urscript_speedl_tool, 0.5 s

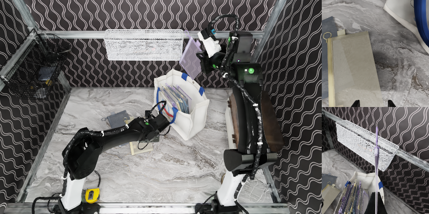R 149 413 594, -47 33 82, 81 -20 55, 2. L -63 817 471, -8 88 47, 100 6 6, 43. Camera 885, 0 78 63, 100 0 0

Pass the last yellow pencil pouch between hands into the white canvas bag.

speedl(in_tool([-0.106, -0.006, 0.084, 0.04, -0.23, 0.06]), a=5) # right
rq_move(255) # right
speedl(in_tool([0.005, 0.000, 0.106, 0.01, 0.03, -0.02]), a=5) # left
rq_move(138) # left
